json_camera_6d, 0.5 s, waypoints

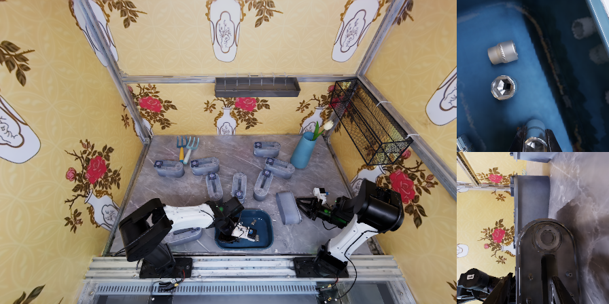R 328 234 884, -84 -31 45, 16 66 74, 38. L 41 367 813, 44 69 57, -34 72 -61, 18. Camera 886, -1 -64 -76
{"right": {"position": [0.328, 0.234, 0.884], "rotation": [0.527, -0.686, 0.502, 0.157, 0.659, 0.736], "gripper": 0.038}, "left": {"position": [0.041, 0.367, 0.813], "rotation": [0.831, -0.072, -0.551, -0.341, 0.716, -0.609], "gripper": 0.018}}

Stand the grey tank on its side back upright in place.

{"right": {"position": [0.293, 0.239, 0.883], "rotation": [0.397, -0.735, 0.549, 0.158, 0.644, 0.748], "gripper": 0.040}, "left": {"position": [0.012, 0.347, 0.788], "rotation": [0.883, -0.106, -0.456, -0.263, 0.695, -0.670], "gripper": 0.033}}
